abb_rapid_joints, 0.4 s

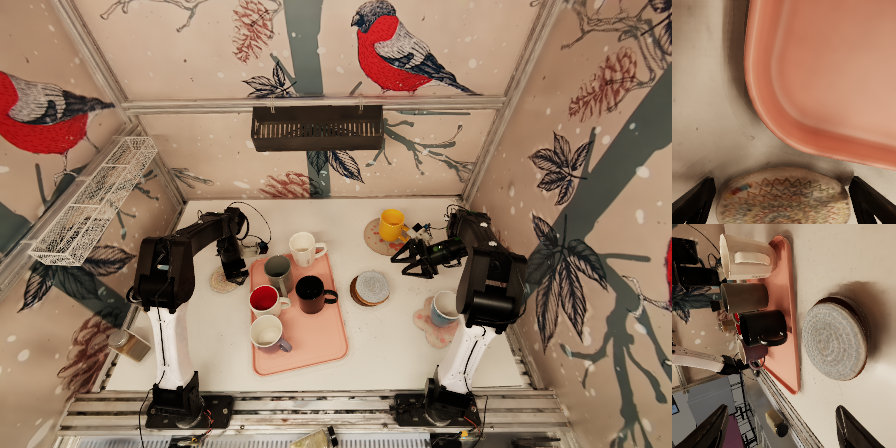R joints -14 111 85 -83 -55 -24, 328 -241 150, -1 85 -53, -1 -53 -85, 74. L joints -5 125 92 -58 -4 58, 400 277 14, -4 9 -99, -90 -44 0, 92. Camera -127 -65 877, 65 1 -76, -1 -100 -1
T_ROB_R: MoveAbsJ [-13.6,111.3,84.9,-83.2,-55.1,-23.9], vmax, fine, tool0;
T_ROB_R: g_MoveTo 74.2;
T_ROB_L: MoveAbsJ [-5.4,124.7,91.7,-58.5,-3.6,57.9], vmax, fine, tool0;
T_ROB_L: g_MoveTo 92.2;

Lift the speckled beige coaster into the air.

T_ROB_R: g_MoveTo 75.4;
T_ROB_L: MoveAbsJ [-5.1,123.8,90.7,-59.3,-3.6,58.0], vmax, fine, tool0;
T_ROB_L: g_MoveTo 84.1;
